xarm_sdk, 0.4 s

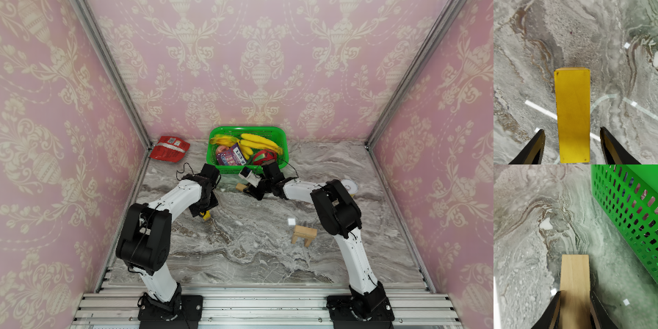R 456 60 18, 32 69 -65, 91 -42 0, 29. L 335 236 65, 21 15 -97, 52 -86 -2, 54. Camera -109 58 897, 62 0 -78, 0 -100 0
right.set_servo_cartesian([456.2, 60.2, 18.4, -179.9, -49.8, 64.9])
right.set_gripper_position(259)
left.set_servo_cartesian([335.4, 235.7, 64.6, -179.0, -14.9, 30.9])
left.set_gripper_position(481)

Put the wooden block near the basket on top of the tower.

right.set_servo_cartesian([438.3, 84.3, 78.3, -179.8, -50.1, 54.7])
right.set_gripper_position(0)
left.set_servo_cartesian([340.2, 266.7, 108.8, -180.0, -18.0, 26.9])
left.set_gripper_position(486)
